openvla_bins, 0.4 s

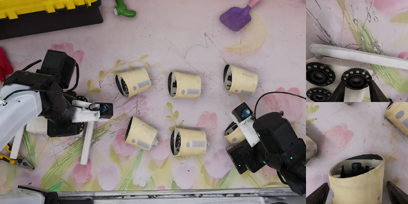R 224 92 834, -25 -14 96, 82 -56 14, 92. L -201 55 854, 6 34 94, 7 94 -34, 40. Camera 861, -7 -33 -94

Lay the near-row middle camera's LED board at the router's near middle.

127 122 83 129 123 117 254 134 115 96 122 133 119 108
